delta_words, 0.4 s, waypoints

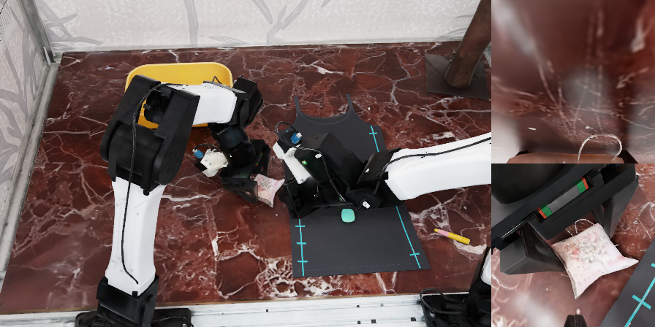R 77 818 549, -52 75 41, 77 21 60, 1. L 26 869 607, 36 92 -13, 35 0 94, 60. Camera 883, 0 79 61, 100 0 0

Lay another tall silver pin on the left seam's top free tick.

R right 26 down 4 near 33 tipnear 17 cw 14 tipright 9 close 1 L left 2 down 1 near 1 tipleft 1 close 18
